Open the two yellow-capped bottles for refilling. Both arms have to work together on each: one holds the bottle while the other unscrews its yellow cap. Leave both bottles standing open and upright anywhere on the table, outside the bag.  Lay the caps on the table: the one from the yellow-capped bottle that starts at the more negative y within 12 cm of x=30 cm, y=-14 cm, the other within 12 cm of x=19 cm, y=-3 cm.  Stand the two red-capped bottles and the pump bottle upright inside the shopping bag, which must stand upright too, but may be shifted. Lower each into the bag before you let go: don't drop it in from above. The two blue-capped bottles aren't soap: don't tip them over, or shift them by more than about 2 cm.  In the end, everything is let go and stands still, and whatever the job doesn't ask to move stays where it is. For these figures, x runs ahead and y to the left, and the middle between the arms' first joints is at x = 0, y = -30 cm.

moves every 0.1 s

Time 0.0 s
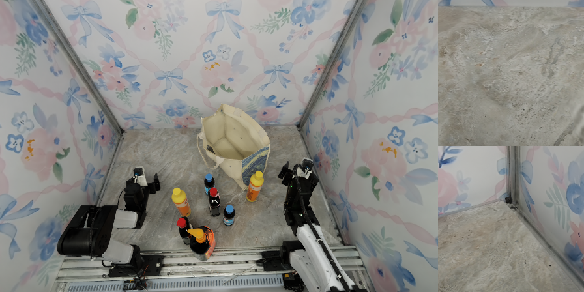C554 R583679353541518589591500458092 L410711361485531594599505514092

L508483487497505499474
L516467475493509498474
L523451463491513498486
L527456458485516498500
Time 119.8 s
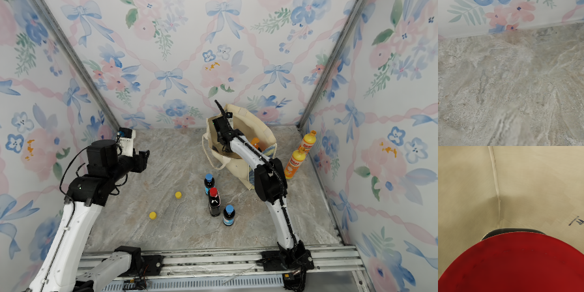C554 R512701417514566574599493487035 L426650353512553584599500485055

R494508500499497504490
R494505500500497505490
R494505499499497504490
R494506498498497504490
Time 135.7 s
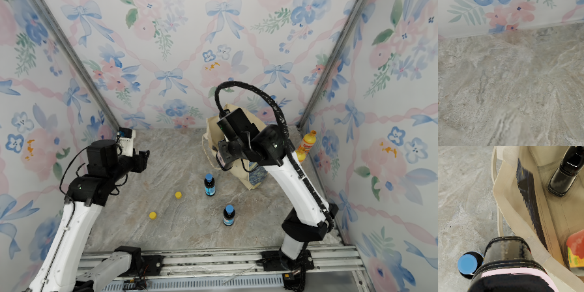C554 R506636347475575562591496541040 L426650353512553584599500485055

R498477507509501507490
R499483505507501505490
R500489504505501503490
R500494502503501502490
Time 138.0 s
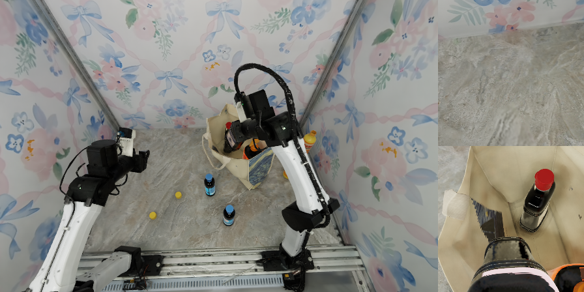C554 R516637368475571566592497538039 L426650353512553584599500485055

R491539531491493498490
R490539529491493498490
R491537527492493499490
R491528519494494500490
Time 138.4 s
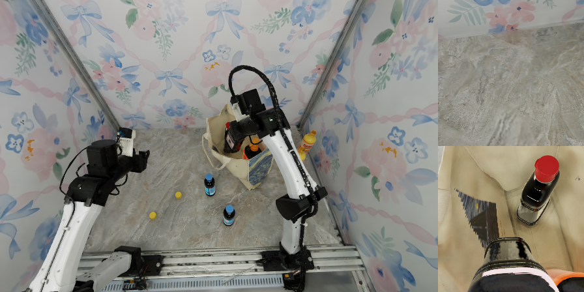C554 R516649377477577559591497540039 L426650353512553584599500485055

R492530519493495500490
R491534519493495499490
R491542523491495499490
R492535518492495499490
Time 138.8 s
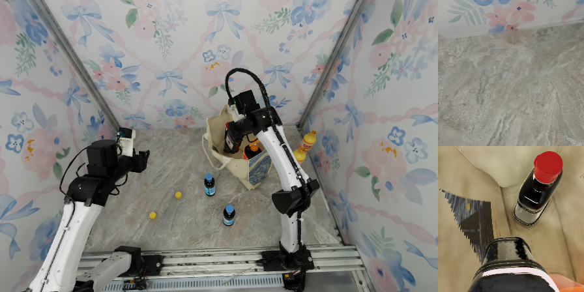C554 R515656382478580556591496541039 L426650353512553584599500485055

R494536517492495499490
R495535516493495499490
R494534516493495500490
R496541518492495500490
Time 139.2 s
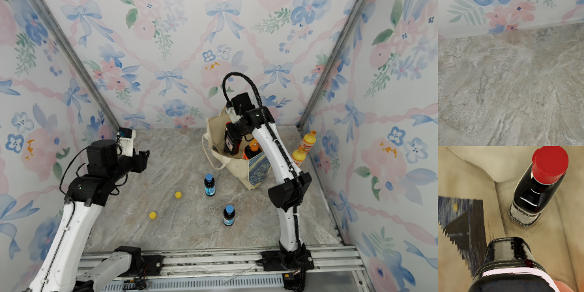C554 R515667389480584551590496543039 L426650353512553584599500485055

R498547518490495499490
R499541514491495499490
R502541512491495499490
R504540511491495499490
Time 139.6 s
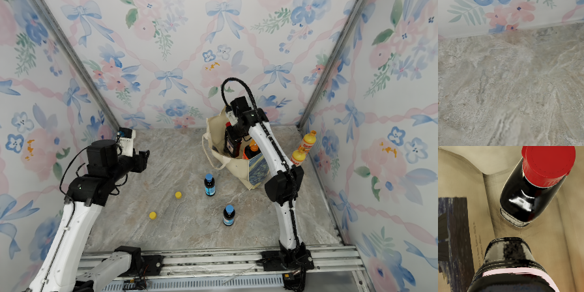C554 R516679395482587546590496544039 L426650353512553584599500485055

R507540511491495500490
R508543510490495499490
R505535504491496500490
R503531500491495500490
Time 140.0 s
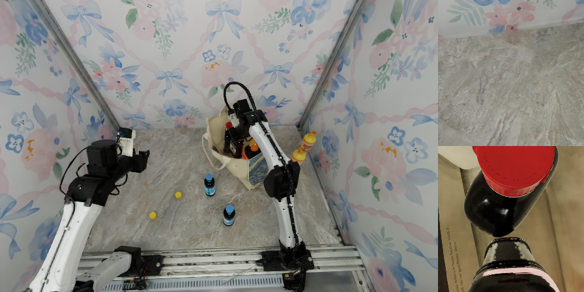C554 R520688401484589542590495544039 L426650353512553584599500485055

R501526497492495501490
R500527496491495501490
R501530495490496501490
R500532493490496500490
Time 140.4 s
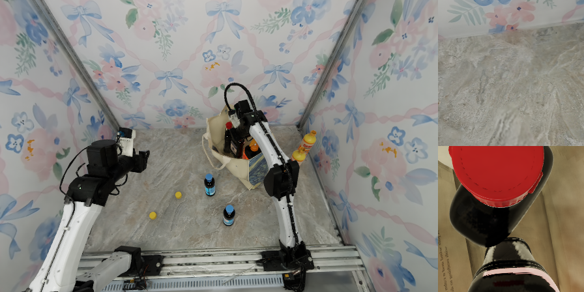C554 R521691403484589542589495545039 L426650353512553584599500485055

R499529491491497501490
R498526490492497501490
R497523489493497502490
R497516490494497502490
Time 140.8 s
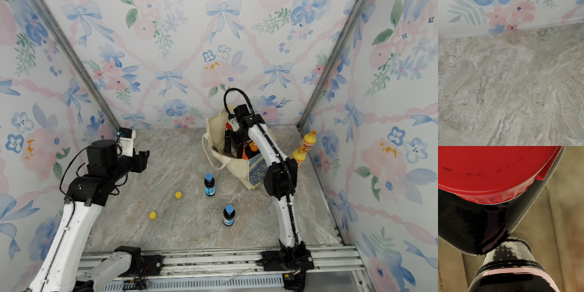C554 R522699403485591538589495546039 L426650353512553584599500485055

R497511490495497502490
R497503490496497503490
R498503489496497503490
R498502487495497502490
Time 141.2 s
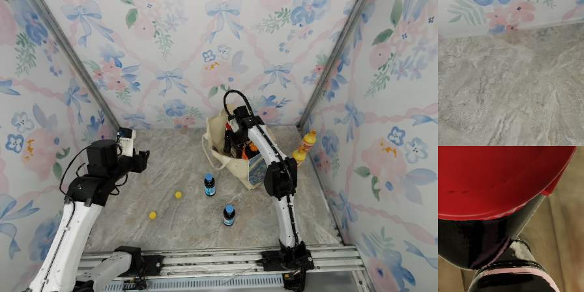C554 R521701404485590540589495545039 L426650353512553584599500485055

R498502486494497502490
R498502486494497502490
R498502486494497502490
R498502486494497502490
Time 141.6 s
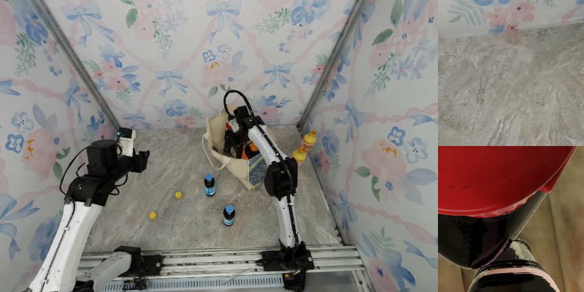C554 R521701404484590540589495546039 L426650353512553584599500485056

R498502487494498502490
R498502487494498501490
R499502489495499500490
R500502491496499500490
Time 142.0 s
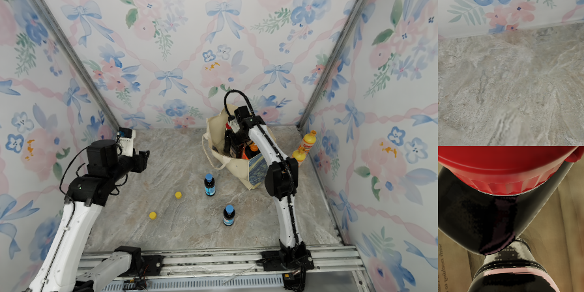C554 R521700402482591537588498548039 L426650353512553584599500485056

R501502494497500499490
R501503497
R501503499
R502502499
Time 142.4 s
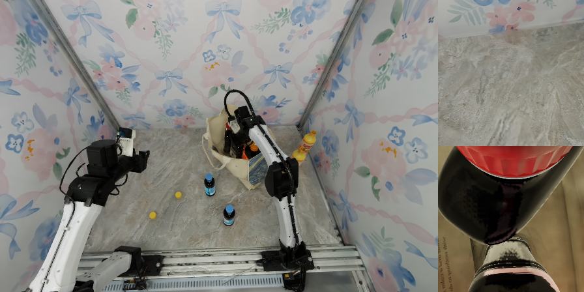C554 R521700400481592535588499548039 L426650353512553584599500485056

R502502500
R502502500
R502502501
R501502502
